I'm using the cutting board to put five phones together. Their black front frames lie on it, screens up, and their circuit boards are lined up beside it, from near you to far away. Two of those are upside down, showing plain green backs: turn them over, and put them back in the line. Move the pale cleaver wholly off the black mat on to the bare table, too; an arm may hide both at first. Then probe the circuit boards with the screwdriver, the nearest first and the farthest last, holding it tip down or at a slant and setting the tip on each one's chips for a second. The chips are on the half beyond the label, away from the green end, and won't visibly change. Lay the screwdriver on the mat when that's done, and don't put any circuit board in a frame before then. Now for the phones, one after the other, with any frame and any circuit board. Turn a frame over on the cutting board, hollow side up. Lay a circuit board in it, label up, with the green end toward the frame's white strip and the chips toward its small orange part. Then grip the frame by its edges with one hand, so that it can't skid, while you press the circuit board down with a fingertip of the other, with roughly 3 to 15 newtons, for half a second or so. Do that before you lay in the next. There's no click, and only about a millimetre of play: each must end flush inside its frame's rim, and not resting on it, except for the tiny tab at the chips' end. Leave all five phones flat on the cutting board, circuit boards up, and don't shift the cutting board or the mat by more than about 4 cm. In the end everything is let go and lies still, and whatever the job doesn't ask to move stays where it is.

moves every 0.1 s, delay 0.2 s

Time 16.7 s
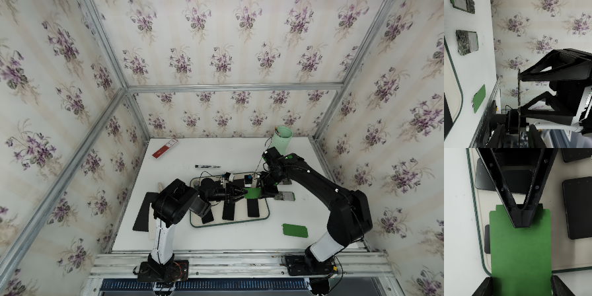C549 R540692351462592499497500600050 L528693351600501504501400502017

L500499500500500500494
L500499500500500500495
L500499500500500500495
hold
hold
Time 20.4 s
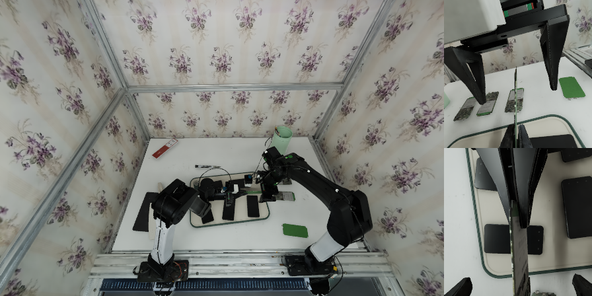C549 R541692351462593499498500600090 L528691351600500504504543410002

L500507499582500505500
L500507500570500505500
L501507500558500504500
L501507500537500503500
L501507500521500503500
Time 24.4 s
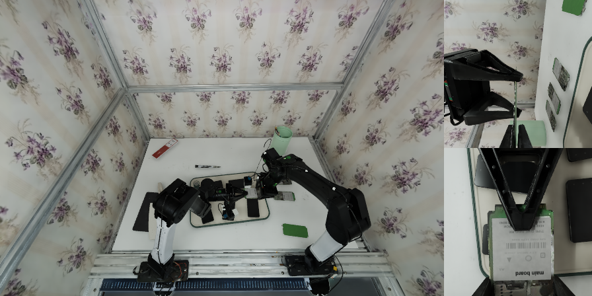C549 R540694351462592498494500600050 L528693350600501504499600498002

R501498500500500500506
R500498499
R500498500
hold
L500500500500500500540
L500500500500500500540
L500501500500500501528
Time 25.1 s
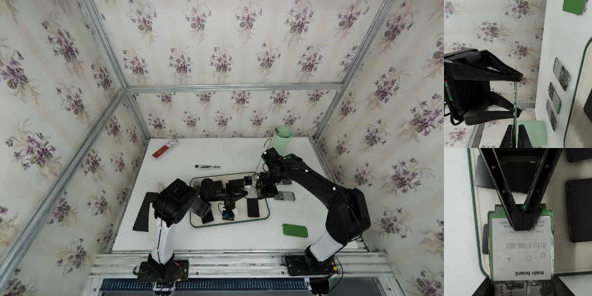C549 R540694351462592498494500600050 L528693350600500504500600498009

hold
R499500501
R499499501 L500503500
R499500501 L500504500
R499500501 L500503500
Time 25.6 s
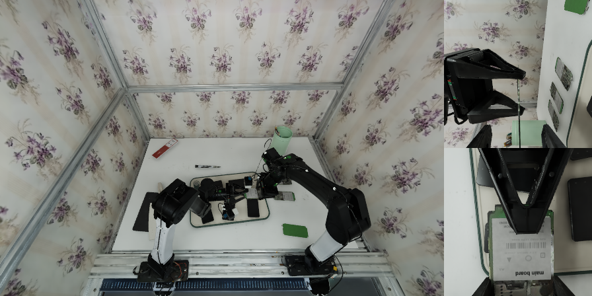C549 R541694351462593497494501600050 L528692350600500504500600499044

L496503500
L492502500
R515502500 L481500499
R530505498 L470498499
R537507497 L467496499
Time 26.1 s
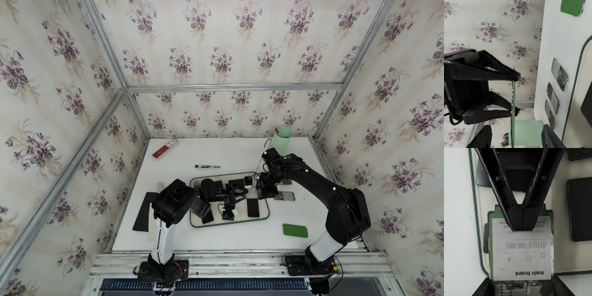C549 R541694351462592497494500600050 L527694350600502504498600498045

R539513492 L474495497502503498500
R537518487499496499500 L482495495503504498500
R536521485498495499500 L486495494503504498500
R536522487499495499500 L490496495503503498500
R536522488500494500500 L494495496503503498500
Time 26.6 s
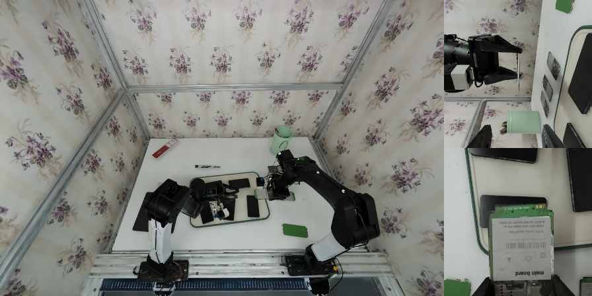C549 R557698350462593499497500600050 L516694351600502506498600496045

R537523487501494500500 L498495496503503499500
R525516489501495500500 L499496497502502499500
R525516490501494500500 L498496498
R528518490501494500500 L498498498
R535523487499495499500 L499498499
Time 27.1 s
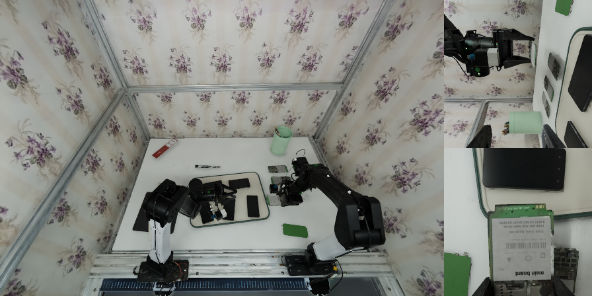C549 R569705347463593498495500600050 L515693350600501504499600498045

R535526485499496499500 L499498500
R528526486499495499500
R524526487498494499500
R516521490497495498500
R510522491496495498500
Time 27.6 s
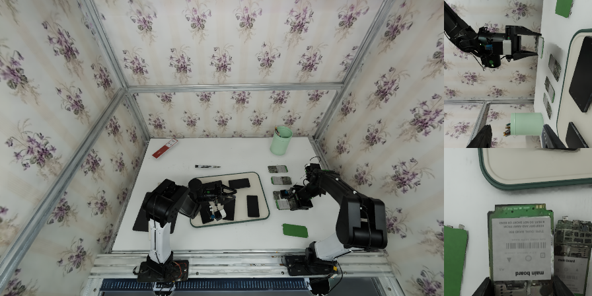C549 R581711345462592501494497600050 L515693349600501503499600499045

R505522490496496498500
R504523489495498499500
R505522489495499499500
R505520490495499499500
R504518490495499498500
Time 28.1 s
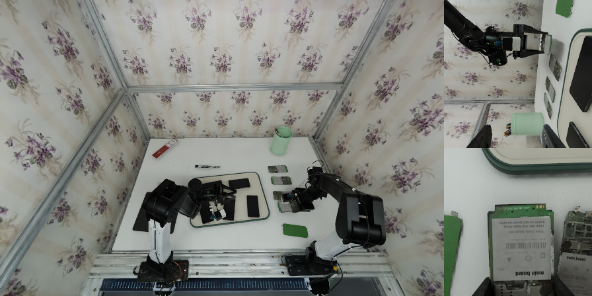C549 R584717344462592501490495599050 L515693349600501503499600499045

R503517490494499498500
R502516489494499499500
R502517489494499499500
R502515488494499499500
R502512488494500499500
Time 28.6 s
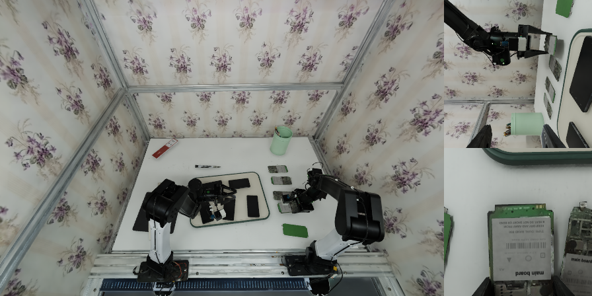C549 R585720345462593501490495599050 L515693349600501503499600499045

R502510488494500499500
R502509487494500499500
R501509487493500499500
R501509487493500499500
R501508488494500499517
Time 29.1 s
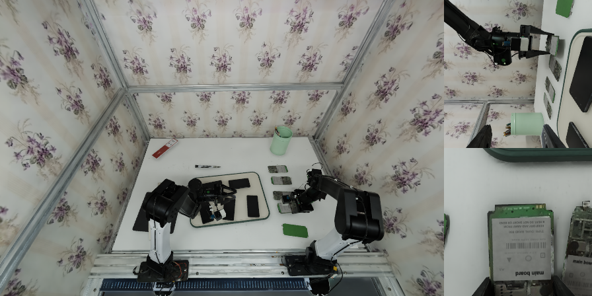C549 R585721345462593501489494599050 L515693349600501503499600499045

R501505490495500499517
R501502494497500499512
R501501496
R500500498
hold
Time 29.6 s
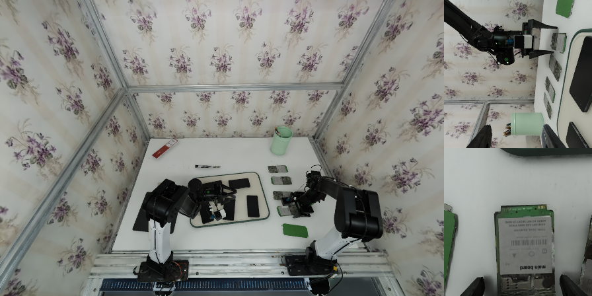C549 R585723342463593497489499599067 L515693349600501503499600499045

hold
hold
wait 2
R500492501
R500485501 L500499500
R500470501
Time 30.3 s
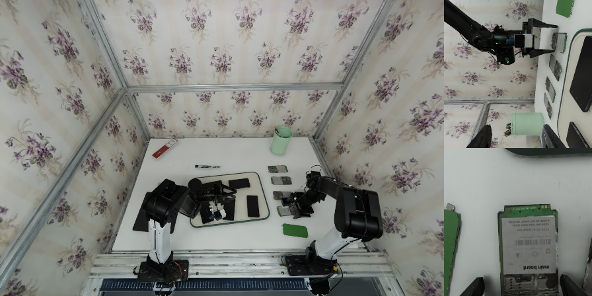C549 R585723341463593496489500599067 L515693350600501503499600499045

R500457504
R500456505503500500500
R500464496502501500500
R500474487500503500500
R501484472500507501500
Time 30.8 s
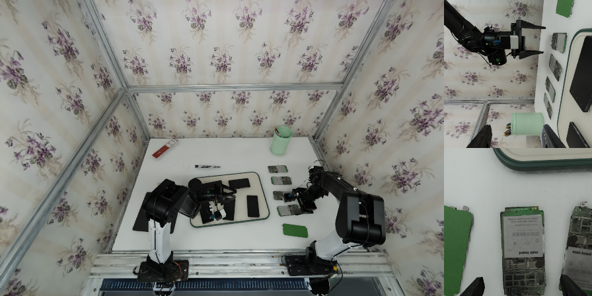C549 R585713343464593496489500599067 L515693350600501503499600499045

R503492464501510500500
R502498464500510501500
R501500469500510501500
R501501476501509500500
R501502478501508500500
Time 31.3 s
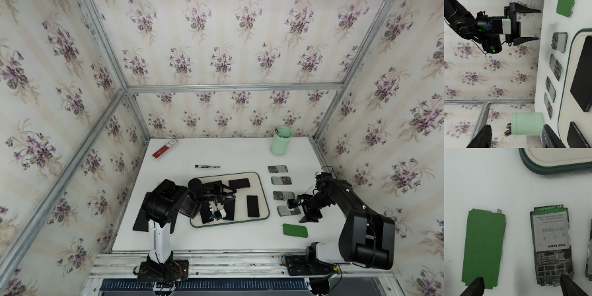C549 R586710330463593499499501600067 L515692350600501503499600499045

R500501481502507500500
R501500485501506500500
R500500489501505501500
R500501492501504500500
R500502493501503500500
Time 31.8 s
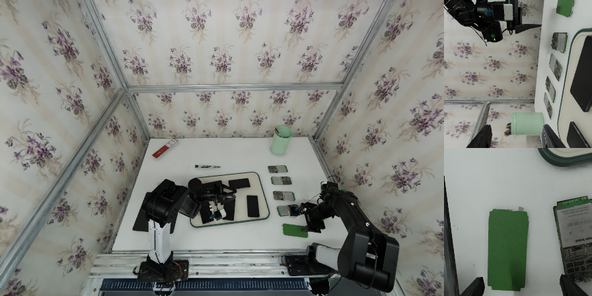C549 R587711322463593502507501600067 L515692350600501503499600499045

R500503494502503500500
R501503494502504500500
R501504494502503500500
R500502497503502500500
R500501500503501500500
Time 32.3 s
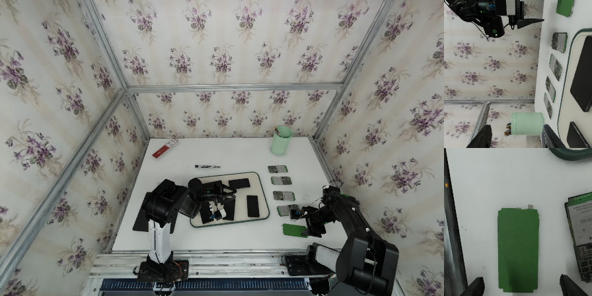C549 R587713319463593502510502599067 L515692350600501503499600499045

R500499502503501500500
R500499503503500500500
R500499503503500500500
R500499503503500499500
R500499503503500500500
R500499503
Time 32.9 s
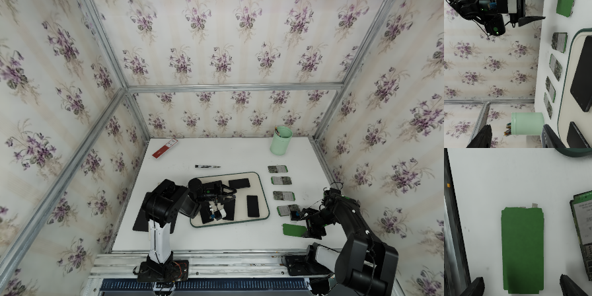C549 R587713318463593502512502599067 L515692350600501503499600499045

R500500503
R500500503
hold
hold
hold
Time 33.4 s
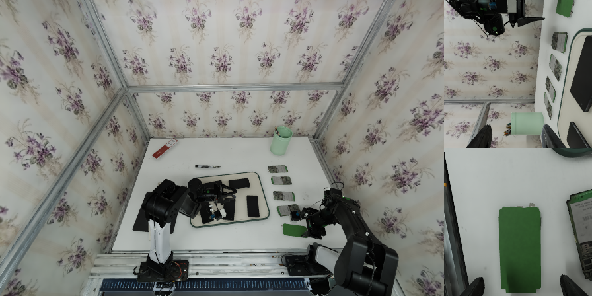C549 R587713319463593504512500599067 L515692350600501503499600499045

hold
hold
R500509499
R501516499
R501517499
R502515502501501499500
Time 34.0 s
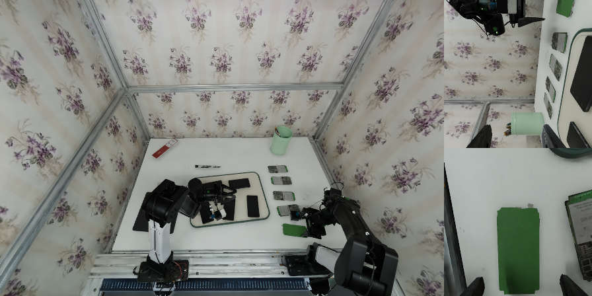C549 R587715318462593504512501599067 L515692350600501503499600499045

R503513504
R502513503
R502512502
R502510503
R502509503
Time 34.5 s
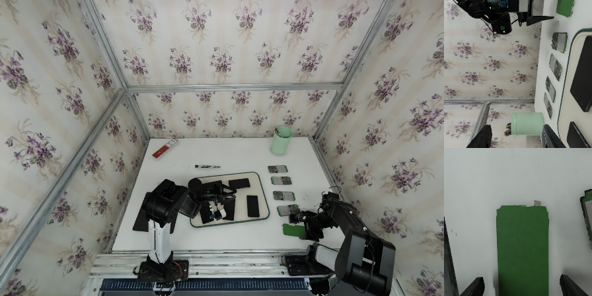C549 R587721318462593504512501599067 L515692350600501503499600499045

R502507502
R502506502
R501507501
R501505500
R501503500
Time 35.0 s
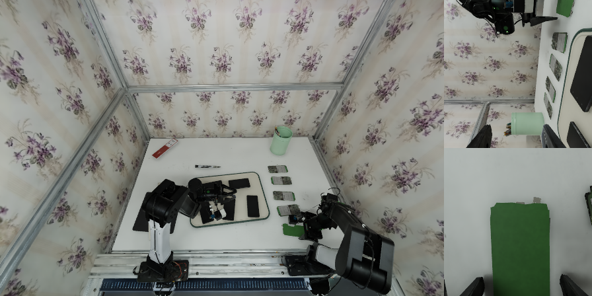C549 R587723318463593505513500599067 L515692350600501503499600499045

hold
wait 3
R501501500500500500495
R501501500500500500495
R501501501500500499492
R501501501500500499492
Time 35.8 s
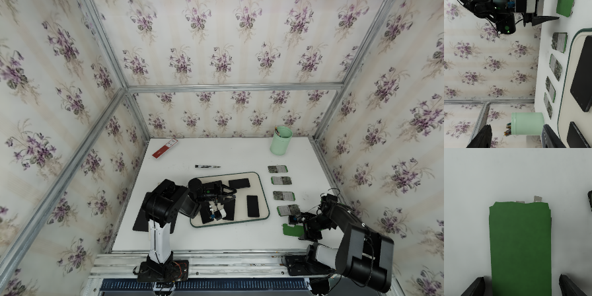C549 R587724318462593505513500599064 L515692350600501503499600499045

R501501501500500499492
R502501501500500499492
R501501501500500499492
R502501501500500499492
R502501501500500498492
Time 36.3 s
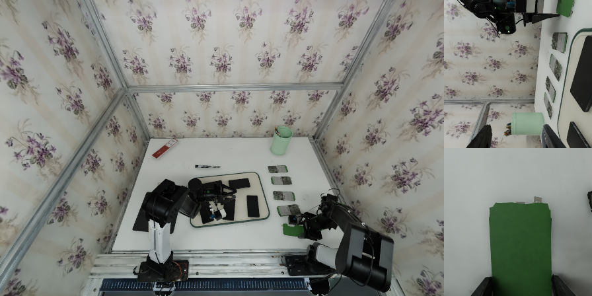C549 R587724318462592505513500599051 L515692350600501503499600499045

R502501501500500498495
R502501501500500498495
R502501501500500499506
R502501501
R502501501
